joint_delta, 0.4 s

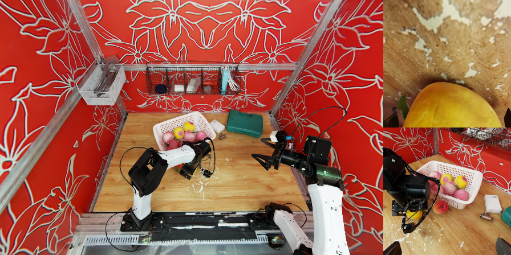R joints -14 46 60 -54 -59 -35, 212 -210 327, 60 74 -31, 78 -63 0, 88. L joints -47 108 72 -51 -13 74, 265 79 34, 18 12 -98, -86 50 -10, 98. Camera -132 74 869, 65 -1 -76, -1 -100 0

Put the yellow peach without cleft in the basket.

R500500500500500500499 L500500500501500500460
